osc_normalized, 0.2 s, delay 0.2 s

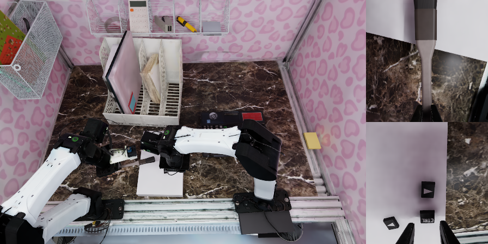R 128 4 66, -1 -1 -100, -12 -99 1, 29. L 137 217 91, 4 -28 -96, -98 -19 1, 10. Camera -137 -27 875, 50 0 -87, -4 -100 -2

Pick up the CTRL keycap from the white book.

[0.000, 0.003, -0.003, 0.000, 0.000, 0.000, 0.35, 0.000, 0.000, 0.000, 0.000, 0.000, 0.000, 1.00]
